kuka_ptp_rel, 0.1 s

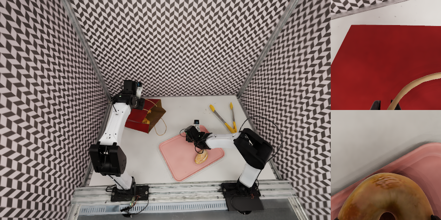R joints 44 105 50 -4 32 39, 344 -99 28, 68 -9 -73, -9 -100 3, 77. L joints -6 94 95 -51 2 9, 438 259 263, 63 -9 -77, -23 -97 -8, 8. Camera -112 116 881, 62 -2 -78, -3 -100 0

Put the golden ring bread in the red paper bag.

R: PTP_REL {A1 -0.08, A2 -2.03, A3 2.45, A4 -3.78, A5 -0.30, A6 -0.02}
R: GRIP(72.9)
L: GRIP(7.4)
